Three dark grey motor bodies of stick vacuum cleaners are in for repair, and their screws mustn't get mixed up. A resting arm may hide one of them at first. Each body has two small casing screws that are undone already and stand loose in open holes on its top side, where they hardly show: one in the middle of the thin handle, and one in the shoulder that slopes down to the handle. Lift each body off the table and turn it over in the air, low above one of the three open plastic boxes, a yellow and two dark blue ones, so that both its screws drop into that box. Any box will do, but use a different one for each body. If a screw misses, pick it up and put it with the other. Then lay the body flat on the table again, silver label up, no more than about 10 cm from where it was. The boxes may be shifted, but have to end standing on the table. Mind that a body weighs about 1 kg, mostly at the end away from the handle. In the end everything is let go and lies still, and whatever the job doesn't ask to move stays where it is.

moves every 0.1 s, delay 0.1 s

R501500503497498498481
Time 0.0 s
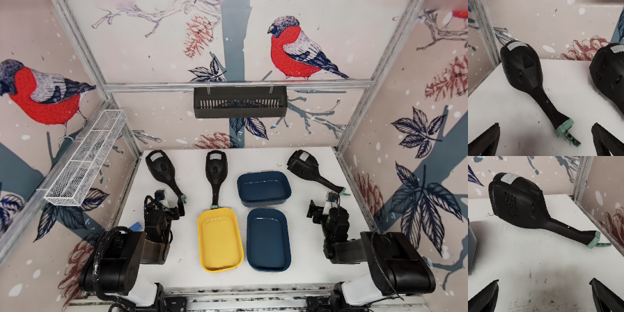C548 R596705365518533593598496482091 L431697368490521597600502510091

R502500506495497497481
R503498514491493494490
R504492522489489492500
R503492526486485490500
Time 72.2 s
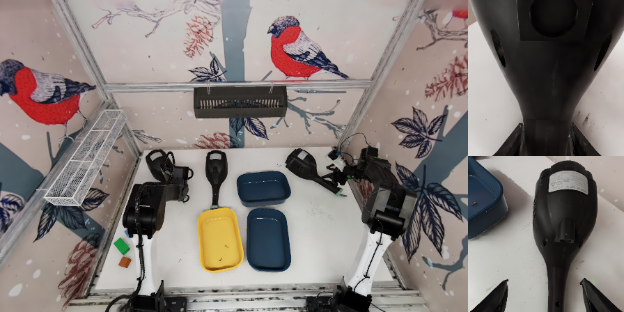C548 R605700400441566547561499579072 L421724403453565560578499563044

L504504498
L504504498
L503504498498502499530
L503504498498502499530
L502505497498501499526
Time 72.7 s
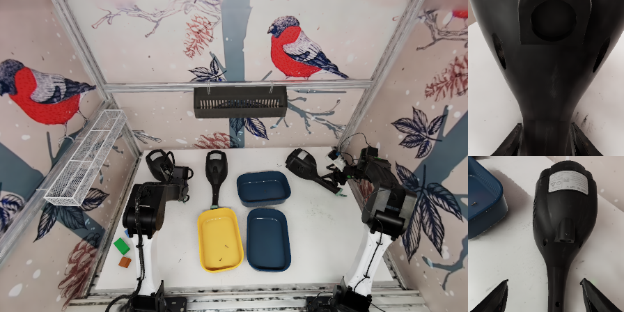C548 R605700400441566547561499579072 L422722405453562563578496562059

L502520483490501500500
L501527477486501500500
L500527477486501500500
L500526477486501500500
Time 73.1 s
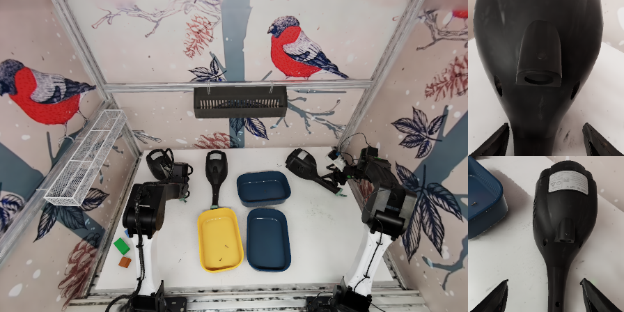C548 R605700400441566547561499579072 L422719409453558567578491562073

L500523480488501500500
L501516485491501500500
L500510491494501500500
L500506495496500500500
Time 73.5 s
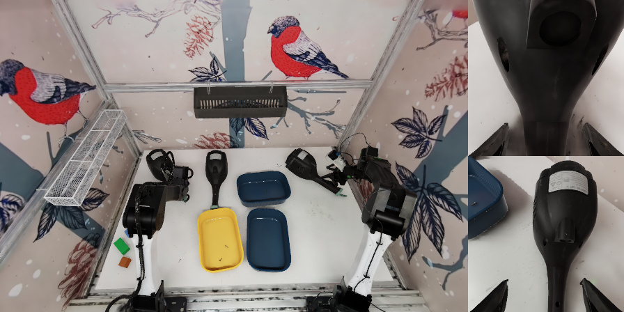C548 R605700400441566547561499579072 L422724404454564562578497562073

L500494497
L501485497
L504466495499501500500
L507448496
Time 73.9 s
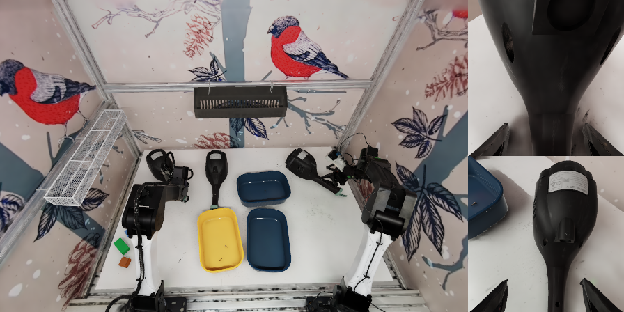C548 R605700400441566547561499579072 L422724402454566559579500562073

L521439495503506498500
L535440495503511497500
L545459494502516496500
L548478493500518496500
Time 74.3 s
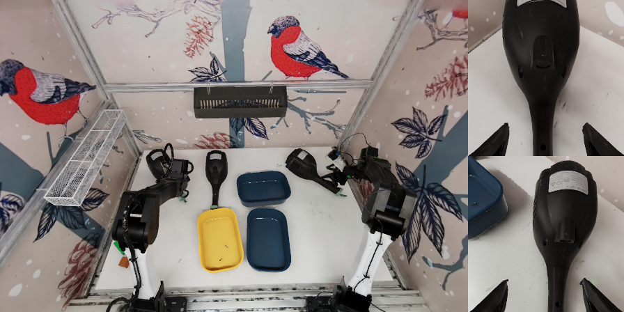C548 R605700400441566547561499579072 L428706400459565564582496557073

L539494493499516497500
L539501492498517497500
L541499494500518497500
L538494497502517497500
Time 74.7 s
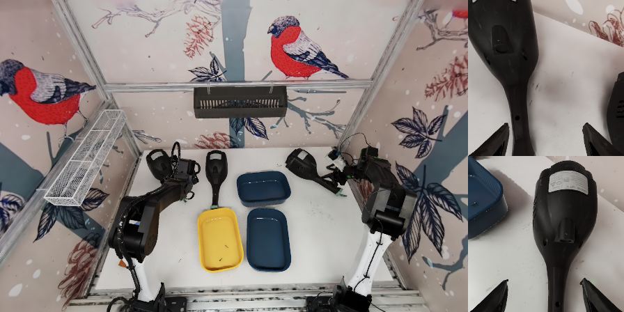C548 R605700400441566547561499579072 L441704397473568568590494542073

L542489499504518497500
L544487501505518496500
L541488502506516496500
L543488501506517496500
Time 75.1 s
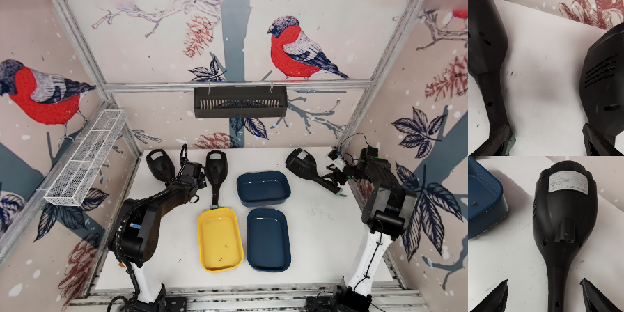C548 R605700400441566547561499579072 L452704394485570570596492528073

L540489501506516496500
L538488502506516496500
L528487504506512497500
L524487505507510497500
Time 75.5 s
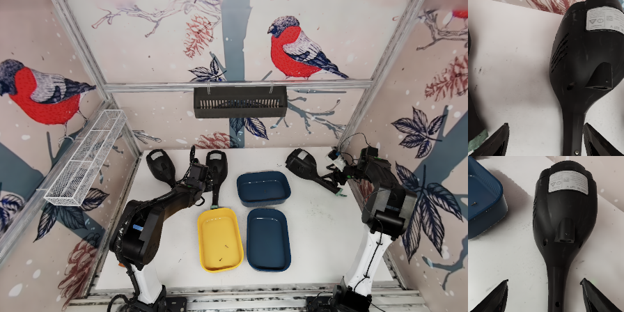C548 R605700400441566547561499579072 L465704392500570571599488511073

L521487505507508497500
L521487504507508497500
L521487505506508497500
L518487505506507497500
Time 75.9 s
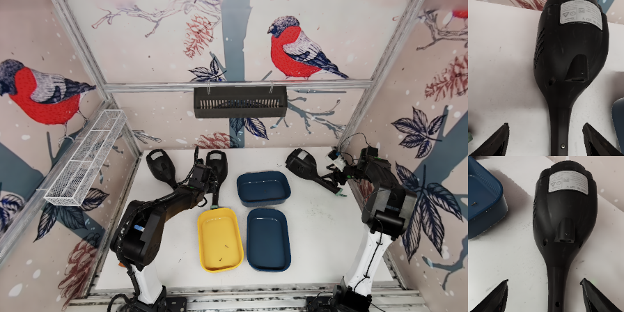C548 R605700400441566547561499579072 L470704391507570572599487504073

L513487506506505497500
L513486506506504498500
L514486506506505498500
L515487506506505498500
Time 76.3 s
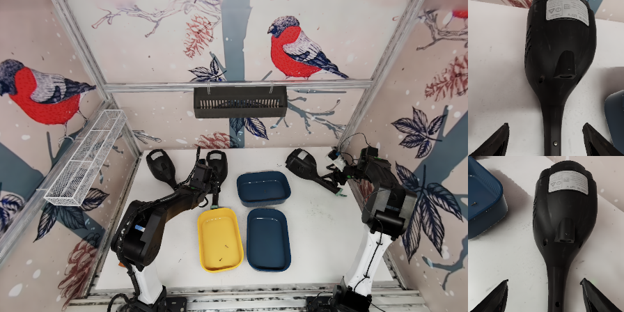C548 R605700400441566547561499579072 L473704391510569571599486500073

L514486507507505497500
L511486508507503497500
L509487508506503498500
L507488507506502498500
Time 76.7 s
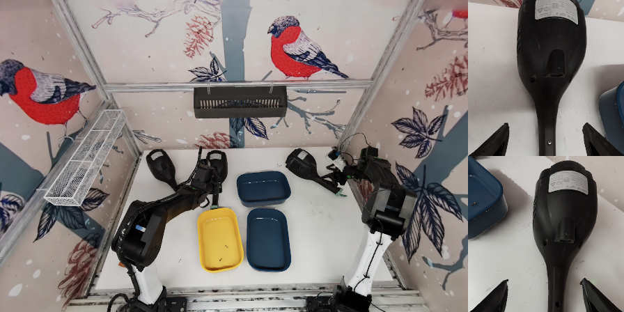C548 R605700400441566547561499579072 L475704390512569571599485497073

L506488507506502498500
L506488507506502498500
L506488507506502498500
L505489506505501499500
L504492504503501499500
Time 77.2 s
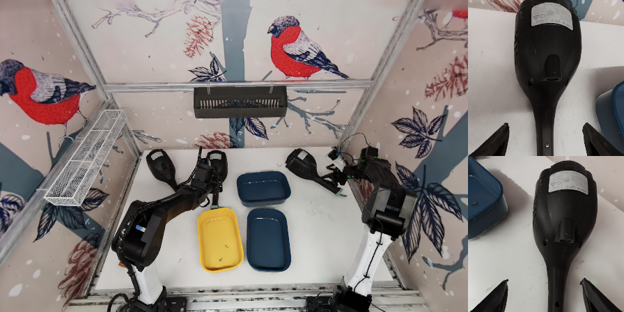C548 R605700400441566547561499579072 L476702391514567573599485495073

L502495502
L501496502
L500497502
L500498501
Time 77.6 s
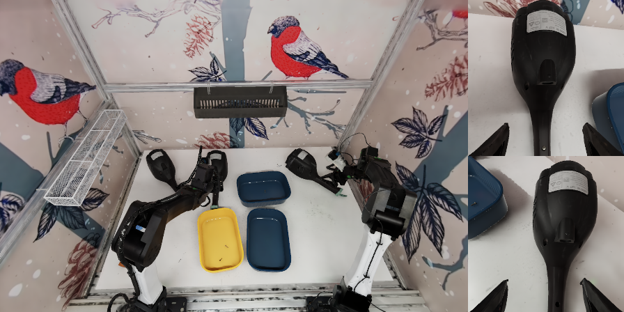C548 R605700400441566547561499579072 L477701392515565574599484494073

L499498501
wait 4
L501503502500499503500
L502507503501498506500
L502521506500496510500
L502537508499494515500
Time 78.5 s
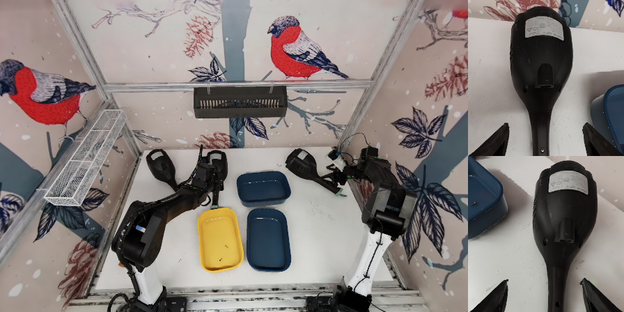C548 R605700400441566547561499579072 L477700393515564575599485494073

L500550510499494514500
L496555507498495512500
L493548506499495510500
L493532504500496507500
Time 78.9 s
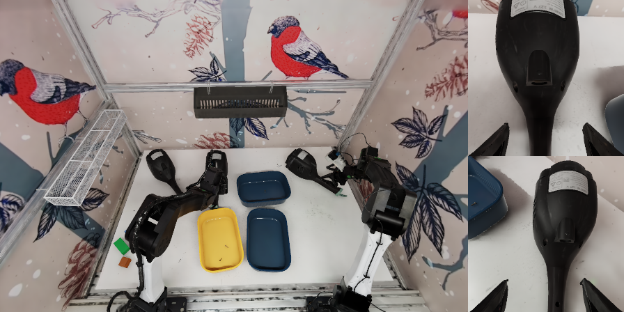C548 R605700400441566547561499579072 L479710395506565575600496496073

L495530502500497505500
L496530500499497504500
L496534498498498504500
L495536496496498504500
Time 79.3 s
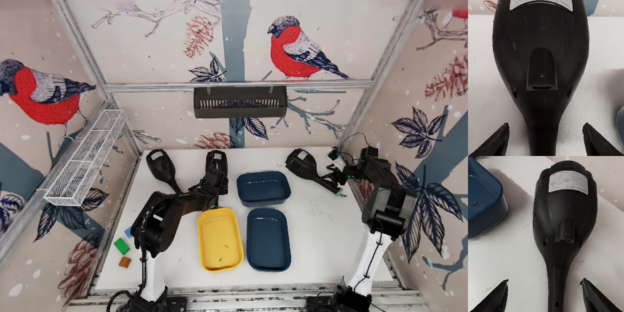C548 R605700400441566547561499579072 L479713397503563577600498498073

L495534495496498504500
L495531494496498504500
L495532494496498504500
L494533494496498504500
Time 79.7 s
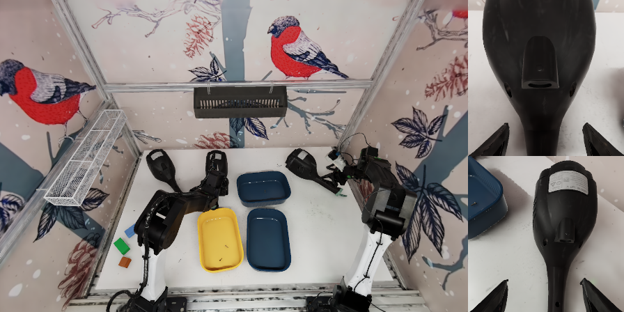C548 R605700400441566547561499579072 L479716398503563577600498498073

L494535494496498504500
L494533493496498504500
L494530492496498504500
L493527492496498504500
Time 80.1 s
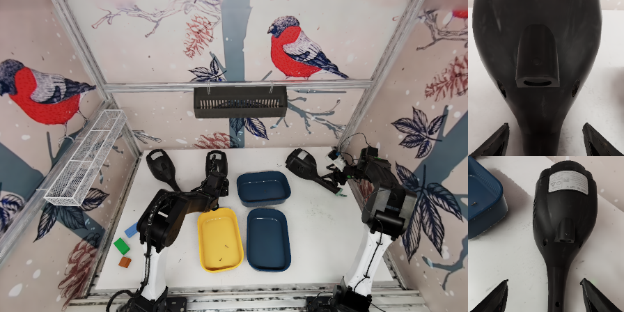C548 R605700400441566547561499579072 L480718399503563578600498498073

L493526491496498504500
L493527491495498504500
L494524491495499504500
L496515494497499503500
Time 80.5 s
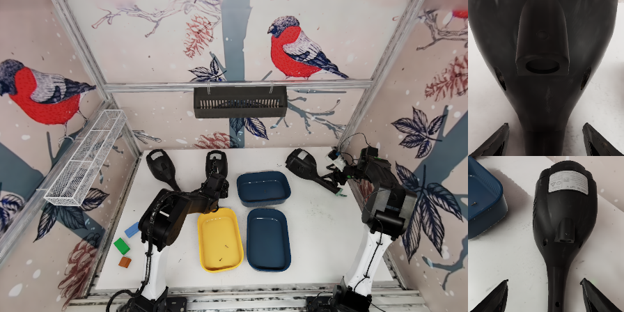C548 R605700400441566547561499579072 L479721398502564577600499499073

L499505497
hold
hold
hold
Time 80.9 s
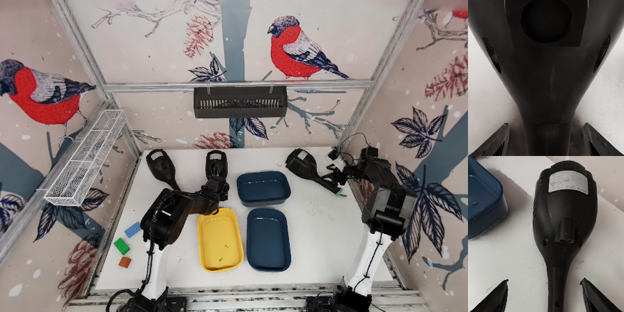C548 R605700400441566547561499579072 L478725396499566575600502499073

hold
L500500501500500500460
L500499501500500499460
L500499501500500499460
